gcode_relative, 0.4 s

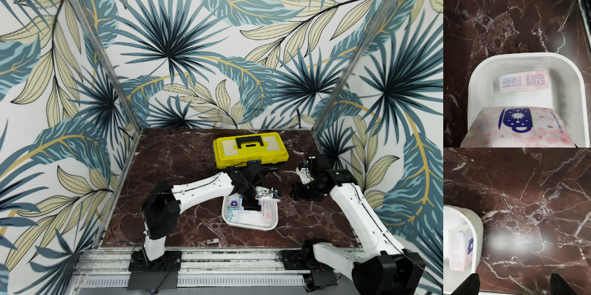R 212 -281 158, 21 8 -98, 2 -100 -8, 60. L 196 -111 140, -2 -51 -86, -98 18 -8, 64. Camera -109 59 880, 63 -2 -78, -1 -100 2

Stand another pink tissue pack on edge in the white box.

T1 G91 G1 X0.7 Y1.4 Z-0.3 A0.6 B0.0 C-0.3 S60.1
T2 G91 G1 X5.1 Y-33.7 Z9.9 A1.4 B0.2 C-0.3 S50.4
